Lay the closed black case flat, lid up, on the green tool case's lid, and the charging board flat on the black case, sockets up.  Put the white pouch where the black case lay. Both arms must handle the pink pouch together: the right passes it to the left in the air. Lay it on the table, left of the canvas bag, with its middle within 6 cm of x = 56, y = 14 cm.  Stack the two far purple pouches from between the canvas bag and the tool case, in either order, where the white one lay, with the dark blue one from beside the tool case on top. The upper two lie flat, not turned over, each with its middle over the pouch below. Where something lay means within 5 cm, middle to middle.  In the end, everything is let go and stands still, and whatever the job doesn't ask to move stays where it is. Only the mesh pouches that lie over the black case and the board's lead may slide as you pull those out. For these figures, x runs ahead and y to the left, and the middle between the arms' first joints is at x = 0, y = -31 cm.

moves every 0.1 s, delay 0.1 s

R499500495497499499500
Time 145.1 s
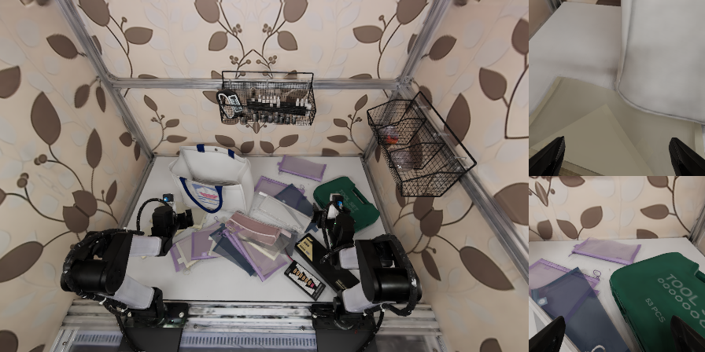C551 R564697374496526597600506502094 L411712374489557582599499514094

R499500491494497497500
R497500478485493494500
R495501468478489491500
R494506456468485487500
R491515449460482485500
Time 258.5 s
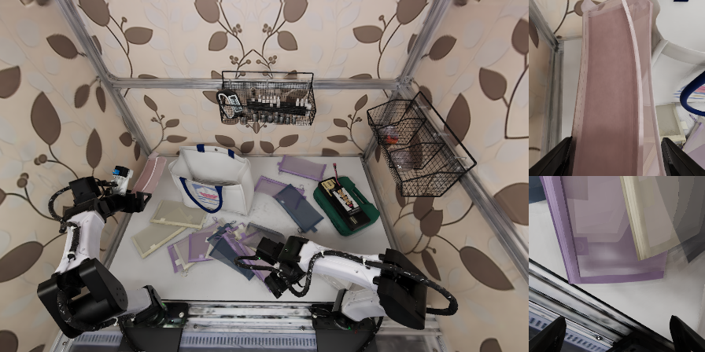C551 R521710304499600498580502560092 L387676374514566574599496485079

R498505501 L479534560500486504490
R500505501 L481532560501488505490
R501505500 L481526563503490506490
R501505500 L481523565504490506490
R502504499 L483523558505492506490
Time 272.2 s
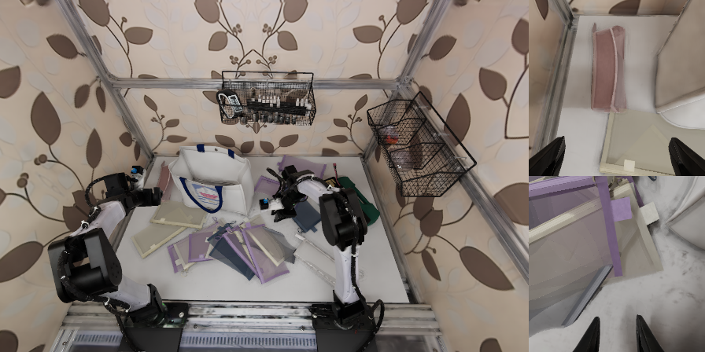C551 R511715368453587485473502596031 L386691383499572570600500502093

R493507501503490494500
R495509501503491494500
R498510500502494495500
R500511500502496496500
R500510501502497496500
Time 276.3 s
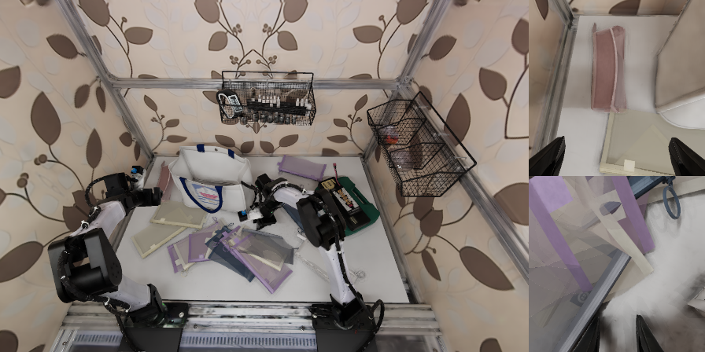C551 R493723363460590483464501593031 L386691383499572570600500502093

hold
R502499502501500500492 L503499492499501500482
R505498505501500500492 L505498485497501500482
R509496508500500500495 L512496466493503501490
R513494511 L518493449490505502500
R514486509 L523492435488506502500
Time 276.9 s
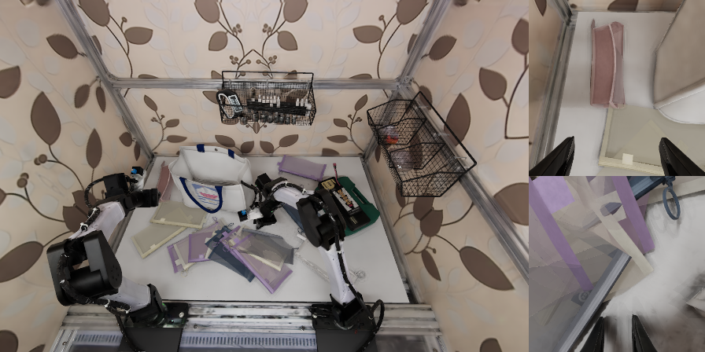C551 R493722364460590483463501593023 L388689378499574568600501500076

R515480506 L525496428485507502500
R513473502 L529504425482507502500
R512467500501501500500 L531510423479507501500
R515466502502506499500 L539514426478507501500
R518465503503512497500 L546516430478508501500
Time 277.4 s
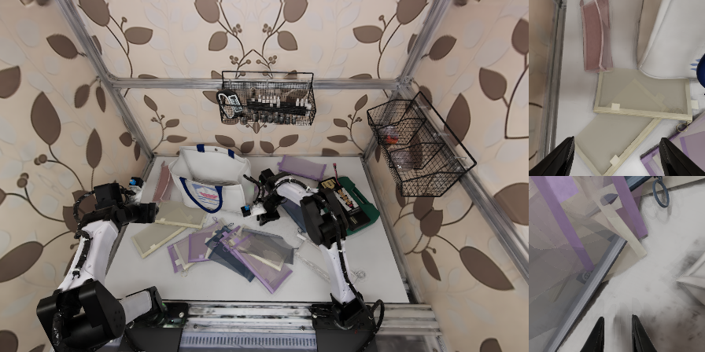C551 R497718365461590481464505593023 L397682355500581559600505493076

R520469506503517495500 L554520437477508501500
R521476506502521494500 L555522442477505501500
R523485504501523492500 L555523448478502502500
R524490503500524491500 L551523451479499503500
R523489506502524491500 L547521453480497504500
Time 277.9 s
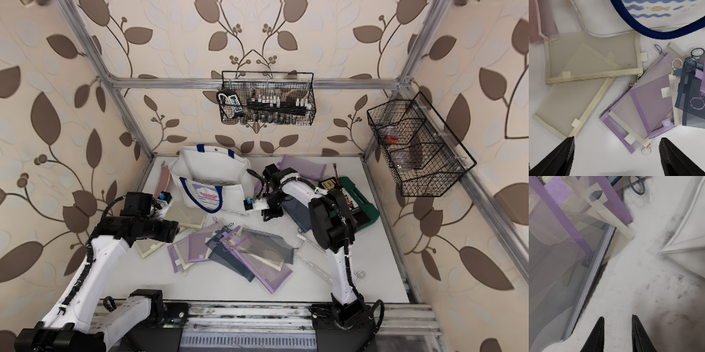C551 R503712366466593489485506599023 L424685339508591540596504473076

R522486508503525492500 L544519456481495505500
R522485509504525492500 L542517460482494505500
R521485510505525493500 L542513464485494505500
R522486510505525492500 L539511469487494505500
R522487510505525492500 L537512471488495505500
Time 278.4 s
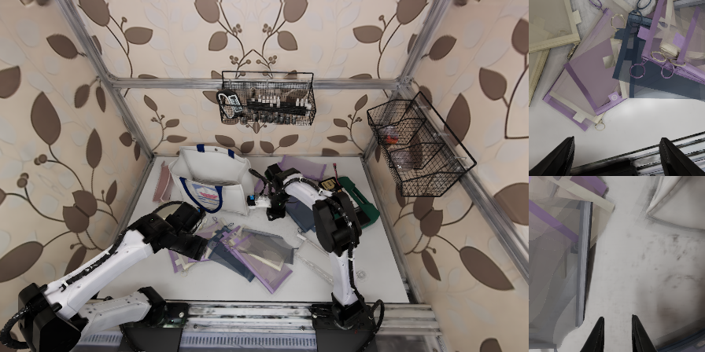C551 R509711367475597496512507599023 L447692325506598520594501465076

R522487510504525492500 L534514474489495505500
R523486508504526492500 L533514475489496505500
R524486507504526492500 L533514476489497504500
R525485507504526492500 L535514477489498503500
R525486507504525492500 L530517479490499502500
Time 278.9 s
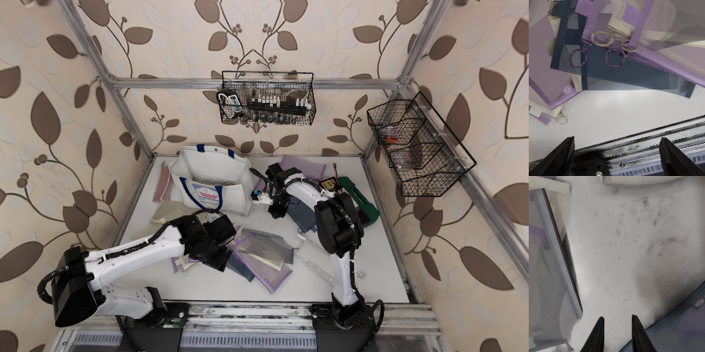C551 R514710369486599502539503592023 L464698317501600507593502463076

R525487508504525492500 L526520480491499502500
R525487510504525492500 L514523485493498502500
R525487511505525492500 L506524489495498502500
R525489514505525491500 L499523492497498502500
R525493515505525491500 L493524491497499503500
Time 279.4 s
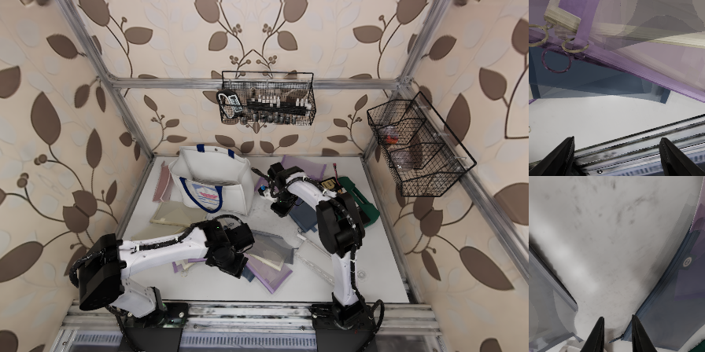C551 R522709370498600505562498578023 L473705314503600502593498464076

R526498516504525491500 L491519491497499504500
R526506515503524491500 L491512491497499504500
R523514512502520492500 L491507492497500504500
R519519510502516493500 L489506491497500504500
R513518508502510496500 L488506490497500505500
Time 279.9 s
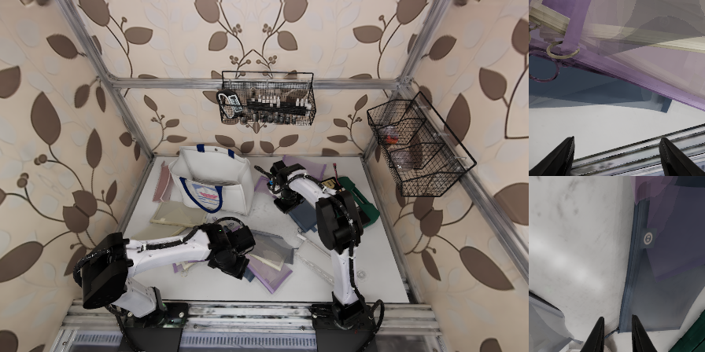C551 R528712374508600504578491561023 L474708314504600502593497464076

R510518508503507497500 L488506490497500505500
R508513506503505498500 L489505491497500505500
R508509505503503498500 L491503493497500504500
R508505505503503499500 L493502496498500503500
R508504504502502499500 L496501497
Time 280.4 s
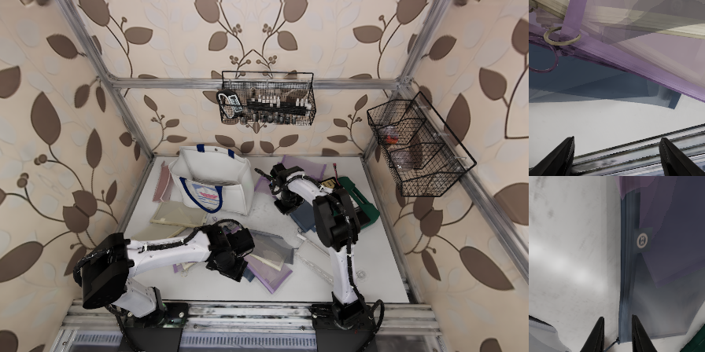C551 R528715375509599505581490558023 L471709312501600500593499464076

R508503503502502499500 L498501499
R508503503502502499500
R506502503
R504500503
R501498503
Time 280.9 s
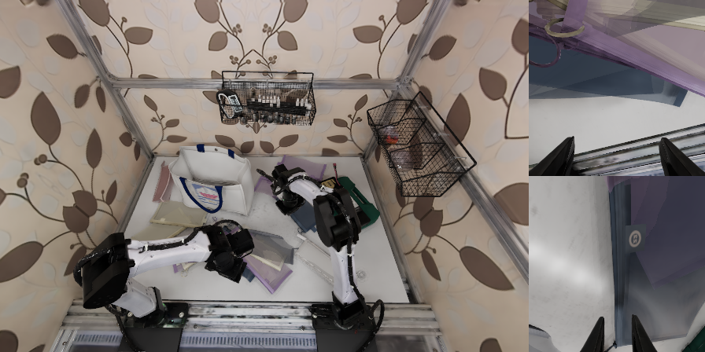C551 R530717375510599506581488557023 L471710312499600499593500464076

R500498501
R500497500
R500497500
R500497499
R500498499
R500498500
R499497500
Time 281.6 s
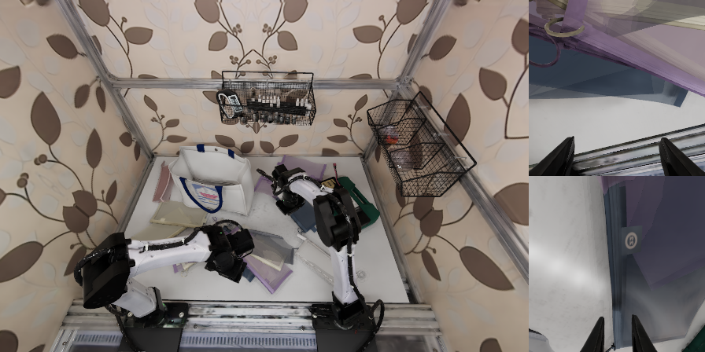C551 R530717375511599506582488557023 L471710312499600499593501464076

R499496501
R499497501
R499497501 L499502501500502499500
R499497501 L498505501500505499500
R499497501 L497509501500507499500
R499497501 L496512501500510500500
R499497501 L496513502501510499500
R499498500 L497514504501510499500
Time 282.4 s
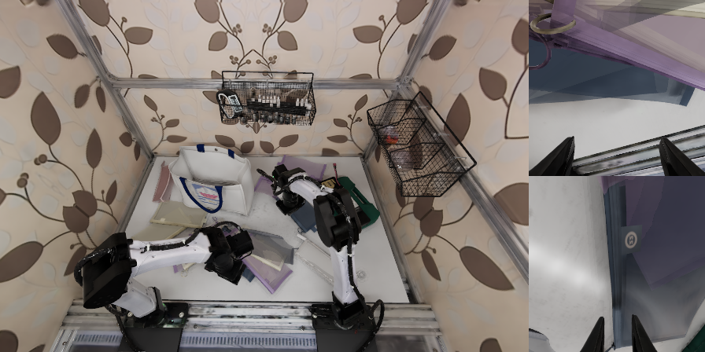C551 R530717375510599506582488557023 L470713311499600499590501457076

L497515504501508499500
L499515505501505499500
L500515504501503499500
L501515504
L501515504
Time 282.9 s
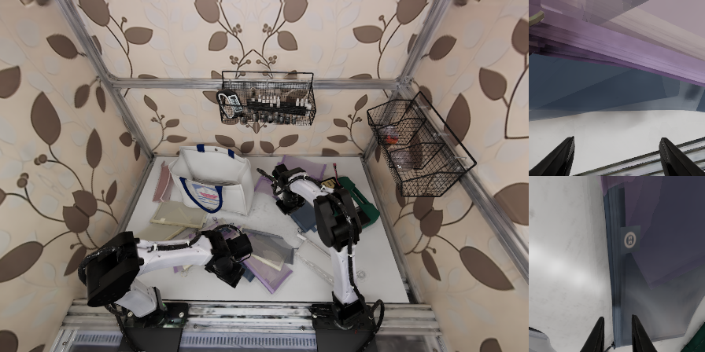C551 R530717376510599507582488556023 L469718311498600498588501452076

L500515505
L501512507
L501509509
L502505511
L502503512
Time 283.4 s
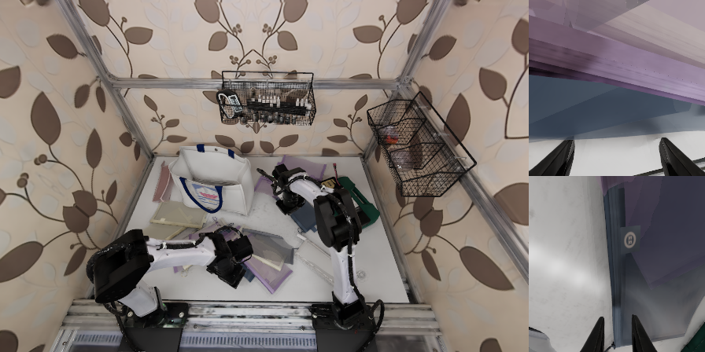C551 R530717376510599507582488556023 L469722312499600498588500452076

L503501513
L505499514
L507497515
L507497516
L505497515
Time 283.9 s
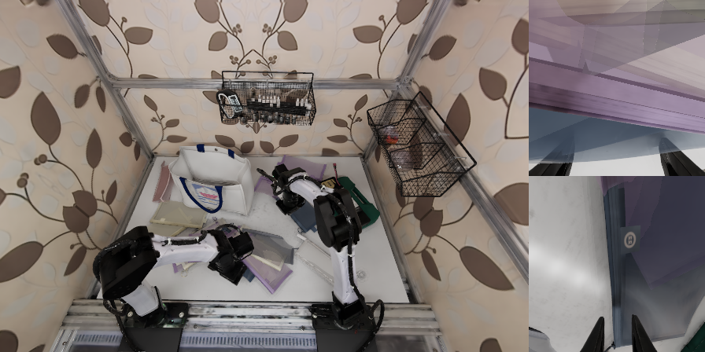C551 R530717376510599507582488556023 L470723315498600498588501452076

L505498515
L505497514
L505497514
L504497511
L502498508
